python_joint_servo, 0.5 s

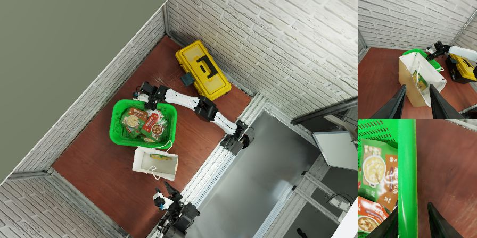R joints 15 136 119 -49 -16 -11, 529 -119 61, 30 36 -88, 51 -84 -17, 45. L joints -86 43 66 -66 -60 -54, 157 166 342, 89 -29 -35, -21 -94 25, 44. Camera 171 26 1443, 11 -14 -98, -78 -62 0
right.servo_j([0.259, 2.381, 2.070, -0.847, -0.274, -0.199])
right.gripper.move(0.045)
left.servo_j([-1.493, 0.757, 1.154, -1.144, -1.051, -0.950])
left.gripper.move(0.044)

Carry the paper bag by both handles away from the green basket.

right.servo_j([0.258, 2.363, 2.087, -0.772, -0.313, -0.164])
right.gripper.move(0.046)
left.gripper.move(0.045)
